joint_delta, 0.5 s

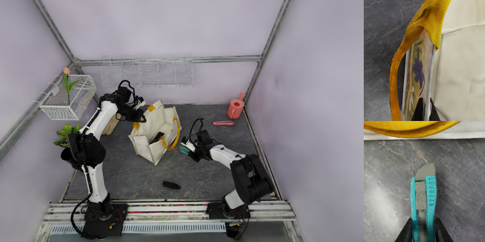R joints 22 87 43 -17 -20 -32, 295 -127 53, 32 48 -82, 85 -53 2, 28. L joints -11 119 119 -72 27 5, 439 144 190, 17 -50 -85, -37 -83 41, 5. Camera -124 -86 878, 63 1 -78, -1 -100 -2

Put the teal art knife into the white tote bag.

R468428513394471464472 L500500500500500500495
